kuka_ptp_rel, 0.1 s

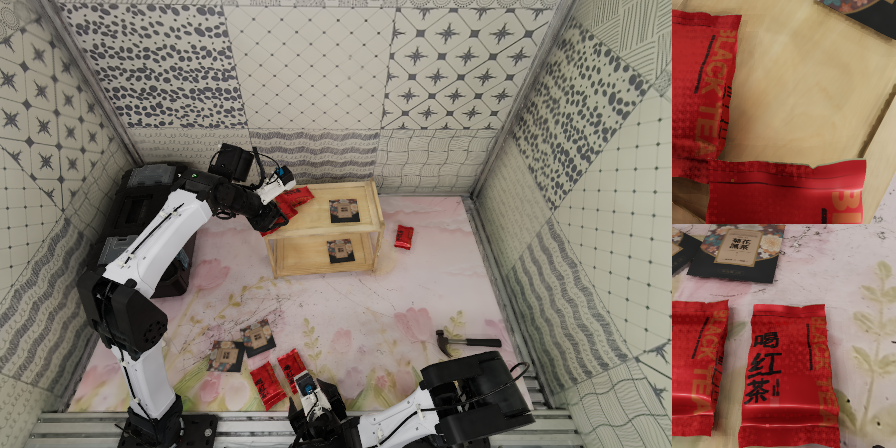R joints 104 92 31 -1 54 55, 68 1 49, 72 45 -54, 53 -85 0, 70. L joints -22 110 114 -61 19 28, 427 79 255, 36 -51 -78, -82 -57 0, 50. Camera -104 -49 882, 63 -2 -78, -1 -100 2

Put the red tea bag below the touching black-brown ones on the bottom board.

R: PTP_REL {A1 0.06, A2 0.02, A3 0.07, A4 -0.03, A5 0.08, A6 0.07}
R: GRIP(70.8)
L: PTP_REL {A1 0.09, A2 -0.01, A3 0.00, A4 -0.01, A5 0.08, A6 -0.01}
L: GRIP(43.6)
